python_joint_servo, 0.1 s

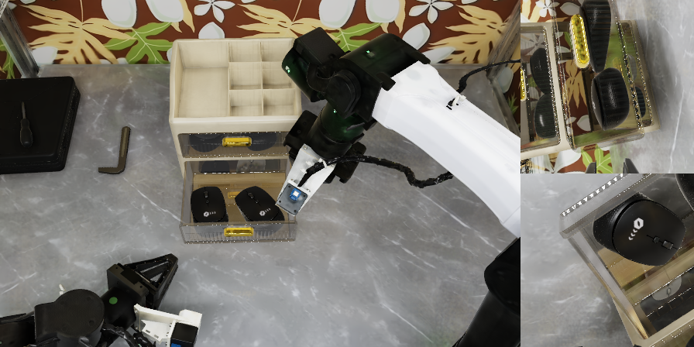R joints 38 99 101 -79 -5 -112, 272 -68 211, 11 22 -97, 48 84 25, 23. L joints -71 5 7 -21 -34 79, 153 141 140, 77 -56 -28, -23 16 -96, 15. Camera -125 4 779, 57 0 -82, 0 -100 0
right.servo_j([0.658, 1.726, 1.768, -1.375, -0.095, -1.963])
right.gripper.move(0.023)
left.servo_j([-1.235, 0.096, 0.129, -0.372, -0.590, 1.376])
left.gripper.move(0.015)

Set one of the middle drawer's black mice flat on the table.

right.servo_j([0.626, 1.674, 1.601, -1.377, -0.159, -2.052])
right.gripper.move(0.013)
left.gripper.move(0.016)
